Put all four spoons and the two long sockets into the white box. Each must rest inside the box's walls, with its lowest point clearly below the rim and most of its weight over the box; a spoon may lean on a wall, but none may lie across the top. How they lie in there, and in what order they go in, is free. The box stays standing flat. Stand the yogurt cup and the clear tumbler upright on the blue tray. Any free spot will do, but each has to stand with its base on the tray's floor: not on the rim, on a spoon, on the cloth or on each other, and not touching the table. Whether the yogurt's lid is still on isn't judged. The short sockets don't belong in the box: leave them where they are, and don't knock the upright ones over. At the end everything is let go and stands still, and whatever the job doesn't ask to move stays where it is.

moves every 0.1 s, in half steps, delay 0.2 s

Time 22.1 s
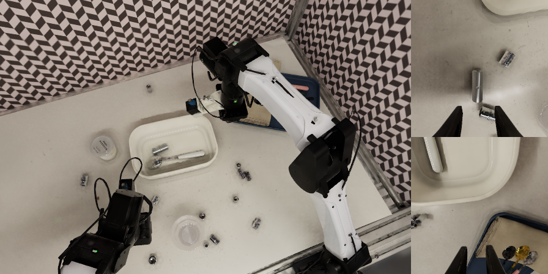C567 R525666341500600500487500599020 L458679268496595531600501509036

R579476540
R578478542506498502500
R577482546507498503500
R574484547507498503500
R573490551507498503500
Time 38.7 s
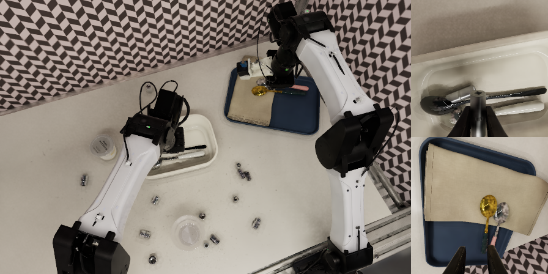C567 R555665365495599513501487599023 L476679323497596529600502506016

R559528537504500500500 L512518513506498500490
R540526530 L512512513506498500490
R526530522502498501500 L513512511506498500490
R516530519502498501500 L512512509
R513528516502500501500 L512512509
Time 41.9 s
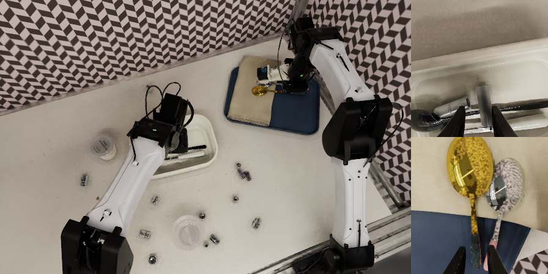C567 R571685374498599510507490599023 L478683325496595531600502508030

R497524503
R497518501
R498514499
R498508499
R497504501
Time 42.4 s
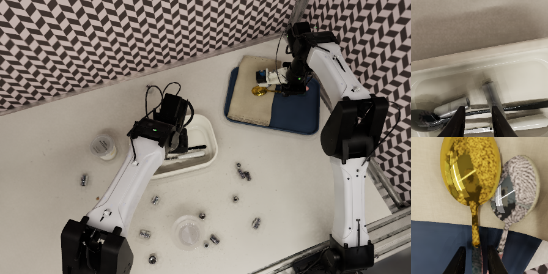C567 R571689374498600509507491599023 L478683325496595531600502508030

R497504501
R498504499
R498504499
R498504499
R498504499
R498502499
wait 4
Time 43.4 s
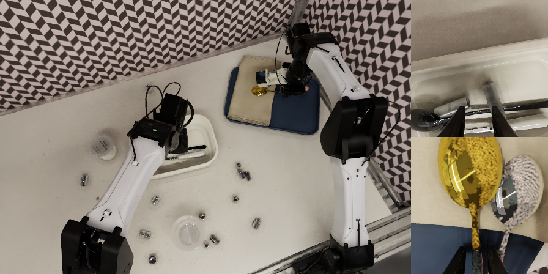C567 R571690374498600509507491599023 L478683325496595531600502508030

hold
hold
R497496501
R498498499498500499477
R498498499498500499477
R499500497498500499490
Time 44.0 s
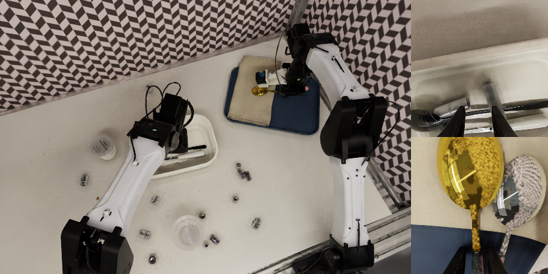C567 R571689374498600510507491599011 L478683325496595531600502508030

R501500496498500499490
R501500498498500499490
R501498498 L498470499505502498500
R500496500 L496438499510506497500
R500496500 L496426499511506498500
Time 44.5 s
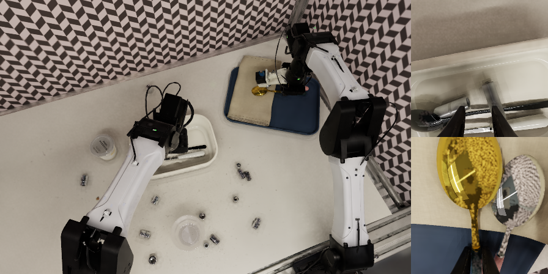C567 R571689374499600508507492599011 L478683325496595531600502507030

R491454495504496501490 L489386494521510495500
R482412491506492502490 L478350490530514494500
R458384476508488501490 L455332483537518492540
R460396481508490501490 L459362495534514494540
R441398459506488502490 L445376494534514494540
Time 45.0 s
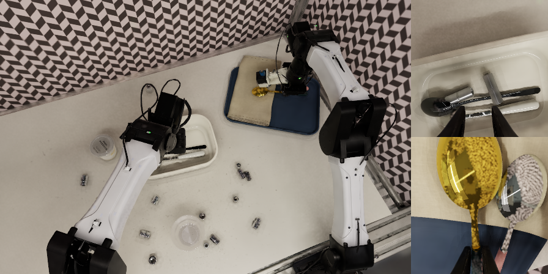C567 R570684373499600508506492600011 L476670322499592538600501501049

R434404454504490501490 L441412491532514495521
R431404451506492502490 L432432477530518494511
R430408448506494502490 L429428480533518493500
R430422446506496502490 L426426485537518492500
R432436443506498500490 L430430489539518493500
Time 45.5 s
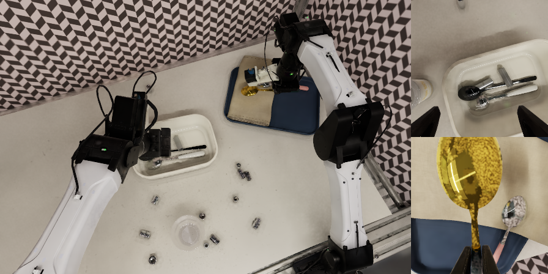C567 R556674365498600506497494600011 L461659317502587550600499496089

R434444443506498500490 L433442486536518494500
R432448447508500501490 L433454484534518495500
R431448457512500502490 L433460484536520496500
R432452458514502503490 L434464482536520496500
R432454460514502503490 L437474485538522495500
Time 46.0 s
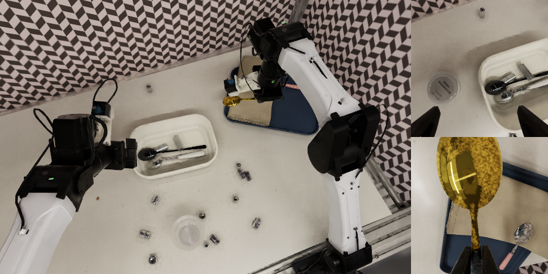C567 R540669352498600502491498600011 L442657311508579561600497491089

R430456459514502503490 L443480487540522496500
R431456462516502504490 L447488489542524496500
R431460457516502504490 L458500493544524497500
R432460458516502504490 L468506499548526498500
R432458460516502504490 L476512502548526498500
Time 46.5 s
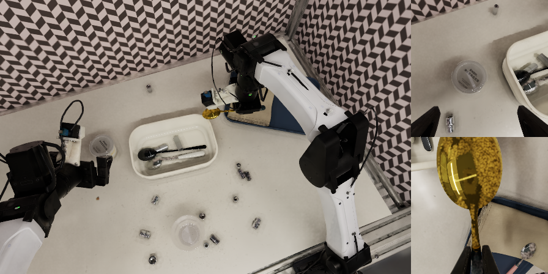C567 R526669343499600502488498599011 L428664306514572568599494486089

R431458462515502506490 L488506510544524502500
R429460461513500505490 L496506516538520501500
R431460462513500505490 L504506517533518502500
R429460461513502505490 L508502514528516500500
R430468459511502504490 L503498510525512501500
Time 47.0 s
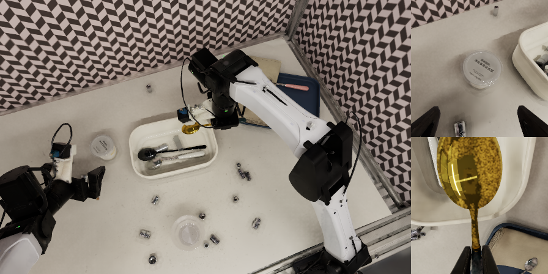C567 R511667332498600504484496599011 L424673305521560577597495477089

R432478458508502501490 L502496507521510501500
R432490458506502500490 L502494505519510501500
R433500456503502497490 L503496503517510500500
R436504455503502497490 L502496501515508499500
R446526461503500497490 L503496497513508500500
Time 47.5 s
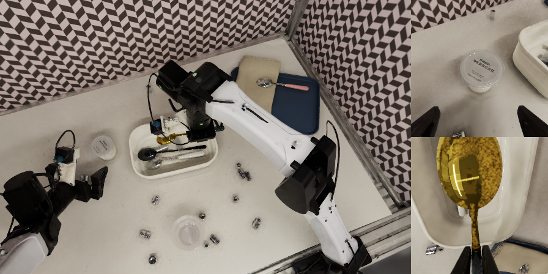C567 R495664323495600508481491598011 L423676306523554581596497474089

R462546469503500497490 L505494498511508500500
R473558481503500497490 L505492498511506500500
R479538499506502502490 L505492498509506499500
R481530512511502506490 L503492497509506499500
R484532513511500506490 L503492497507506498500
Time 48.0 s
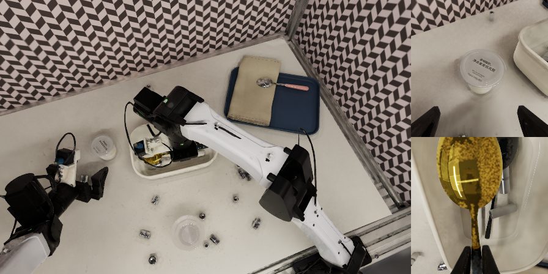C567 R488673314499600505478495597011 L423678306524552582596498473089

R489534511509500505490 L503490497507506498500
R486518514510498508490 L504490495507506498500
R482504515511498511490 L503492497506504500500
R484498513511498511490 L503494497
R487498512512498509490 L502492501
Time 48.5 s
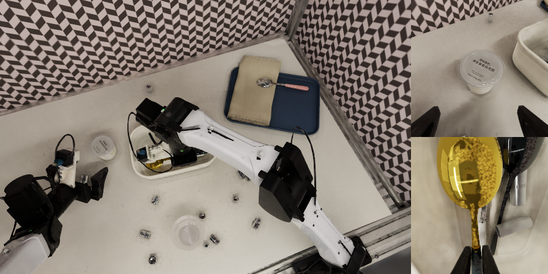C567 R488682314500600504478496598011 L423677306526550582596498471089

R489494511510498508490 L502492501
R487490512512498509490 L500494500
R488488510510498508490 L500496500
R490486509510498508490 L500496500
R490480509510498508490 L500496500
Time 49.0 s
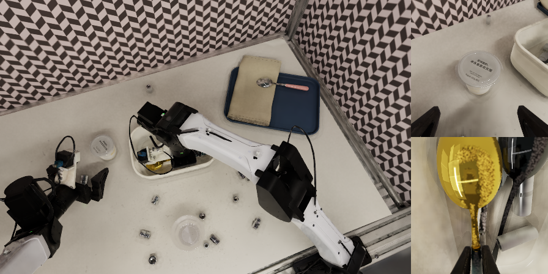C567 R487686315500600505478495598011 L424677306526549583596499470089

R493478508510498508490 L500496500
R492474510510498508490 L500496500
R492472510510498508490 L500496500
R491472507509498505490 L499494502
R493474506507498505490 L499494502
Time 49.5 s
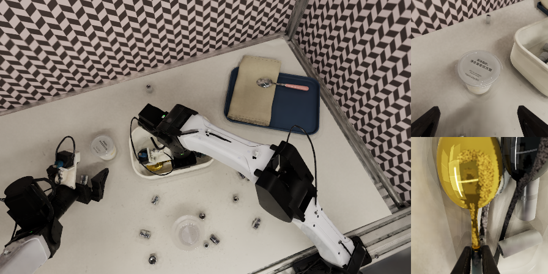C567 R487687315499600506478494597011 L424677305526549583596499470089

R494478504505498504490 L499496502
R495484502 L499496502
R497494501
hold
hold
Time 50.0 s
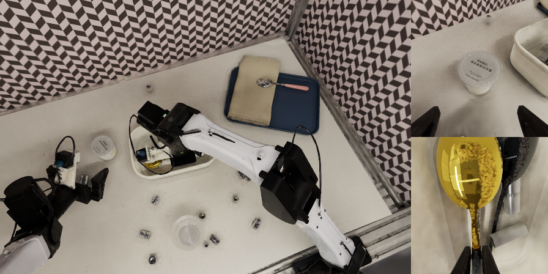C567 R486683316496599509477490597011 L424677306526549583596499470089

hold
R500502500500500500517
R500502500500500500517
R500502500500500500514
hold
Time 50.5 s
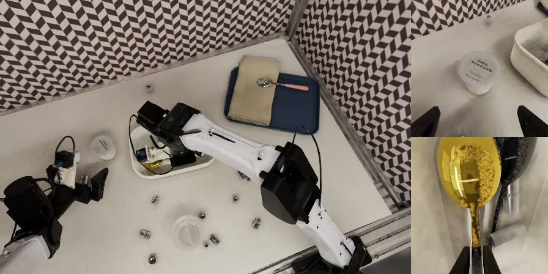C567 R486683316496599509477490597026 L424677306526549583596499471089

hold
hold
R506476502500504500500 L508512524
R509450503500508500500 L516526549
R524428515502510501500 L516534559
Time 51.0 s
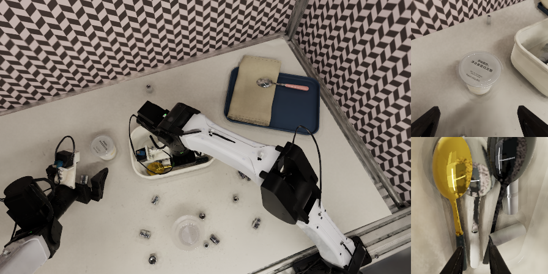C567 R486683316496599510477490597027 L424677306525549583596499471089

R538418529504514501500 L518544556
R554420533503516499500 L512544543
R569434543501518498500 L506534536
R580448549501516498500 L505528534
R583460548501514498500 L506528530
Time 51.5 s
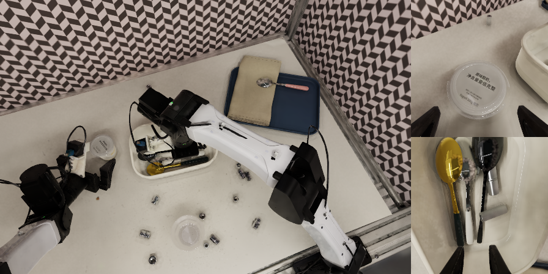C567 R490670320494599512482487598027 L427681315526549583596500470089

R583472548500510496500 L505528525
R581482545500508496500 L505528521
R581492545498506495500 L504528518
R583496546498506495500 L504526517
R579494551 L503526514
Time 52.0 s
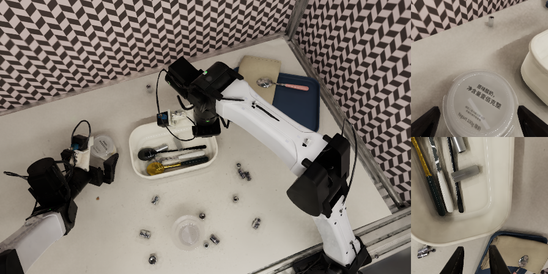C567 R505663331495599515491485598027 L428682319525549584596500471089

R578494548499504497500 L504526512
R578498548498504499500 L503526510
R578500548498504499500 L504526508
R576502548 L504524508
R572502548499502502500 L504524506
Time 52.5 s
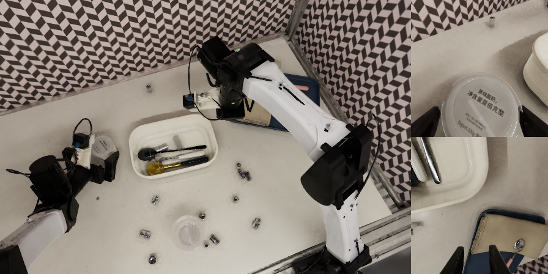C567 R521661342497599516496484599027 L428683320525549584596500471089

R569502549500502504500 L503522503
R567502550500504504500 L501512503
R566504552
R567504555500502504500 L499496504
R565510556
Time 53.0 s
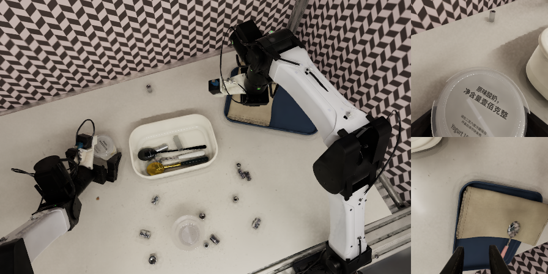C567 R538660353498598519501481598027 L428686321525549583596499471089

R565526554495502502500
R565540554491502501500
R567552550489502500500
R568556547489504502500
R569556545490504503500
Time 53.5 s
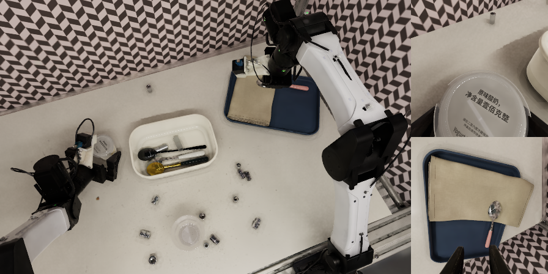C567 R551657365497597524504476597027 L428685321525549583596500471089

R568554547494504504500
R565562548494506504500
R561568548497506503500
R555572548499506504500
R537564537496504505500
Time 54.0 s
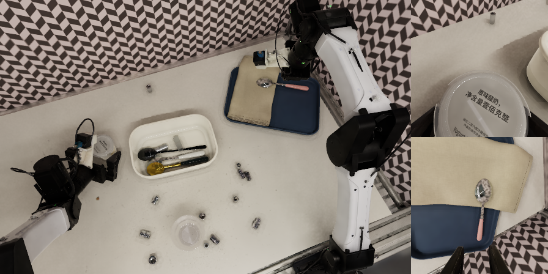C567 R567663374498597525510476596027 L428685321525549583596500471089

R526568529496504505500
R515574523493504506500
R511576517492504505500
R512578513490506505500
R514580509488506504500
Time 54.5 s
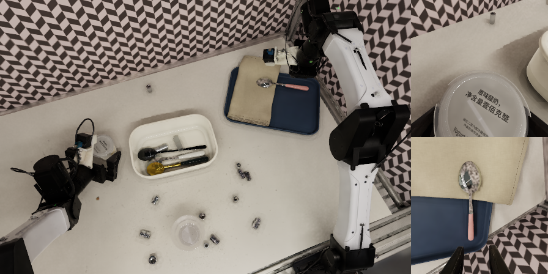C567 R572666378498596527512473596027 L428685321525549583596500471089

R512576507488506504500
R513574505488506504500
R511572504488506504500
R512574502488506504500
R512574502488508504500
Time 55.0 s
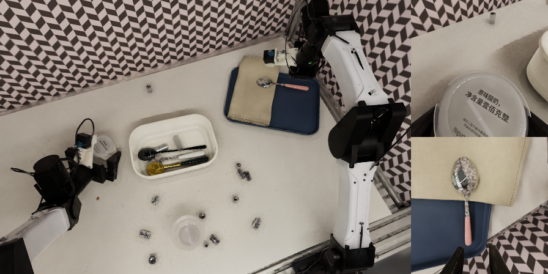C567 R573670380499596527513473596027 L428685321525549583596500471089

R511568500488506504500
R509562499488506504500
R507558498488506504500
R505556498488506504500
R505554498488506504500
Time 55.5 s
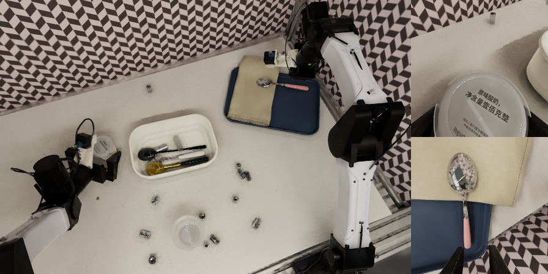C567 R574673381499596526514474596027 L428685321525549583596500471089

R505550498490506505500
R505540498492504504500
R503522497495502502500
R501508498
R498504499
